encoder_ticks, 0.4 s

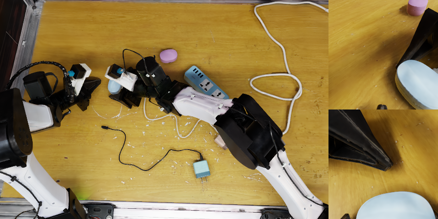R joints 47 149 105 14 -24 -13, 391 229 13, 22 85 -47, 97 -25 0, 71. L joints 18 116 40 35 56 36, 401 291 24, 65 -65 -38, -71 -71 0, 0. Camera 49 59 793, 33 2 -95, 3 -100 -1
2584,3749,3245,2206,1773,1895,71,2252,3366,2501,2447,2680,2454,0

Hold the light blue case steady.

2576,3749,3247,2198,1752,1881,70,2231,3354,2454,2527,2638,2398,0
